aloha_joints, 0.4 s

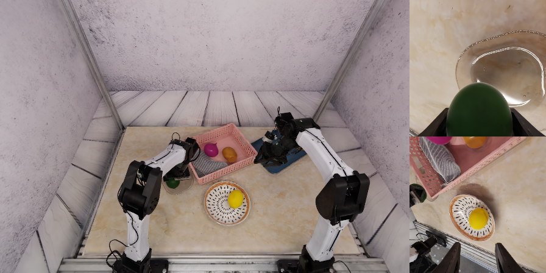R joints 10 108 104 -81 -27 15, 354 -167 205, 2 47 -88, -7 -88 -47, 40. L joints -23 115 87 -66 -19 -39, 355 216 72, 7 33 -94, 28 -91 -30, 63. Camera -130 72 907, 67 0 -74, 0 -100 0
[-0.405, 2.014, 1.524, -1.149, -0.327, -0.678, 0.66, 0.179, 1.878, 1.819, -1.417, -0.477, 0.264, 0.42]

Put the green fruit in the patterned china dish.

[-0.767, 1.827, 1.514, -1.302, -0.328, -0.725, 0.59, 0.179, 1.878, 1.820, -1.417, -0.477, 0.263, 0.42]
